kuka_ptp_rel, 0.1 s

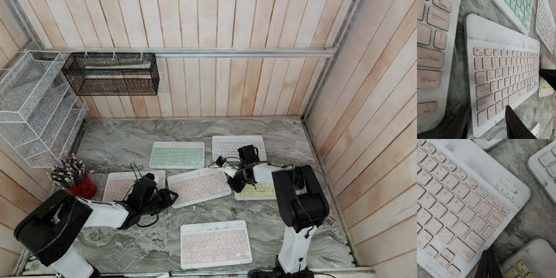R joints 13 108 57 -14 -18 -38, 376 -163 15, 32 39 -87, 81 -58 4, 0. L joints -33 97 30 24 10 -57, 299 73 27, 51 -54 -67, 14 -72 68, 42. Camera -119 -60 908, 63 -2 -78, -2 -100 0

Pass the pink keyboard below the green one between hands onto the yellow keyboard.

R: PTP_REL {A1 0.04, A2 -0.06, A3 0.21, A4 0.37, A5 0.13, A6 0.16}
L: PTP_REL {A1 0.16, A2 -0.21, A3 -0.27, A4 1.80, A5 0.06, A6 0.00}
L: GRIP(41.7)
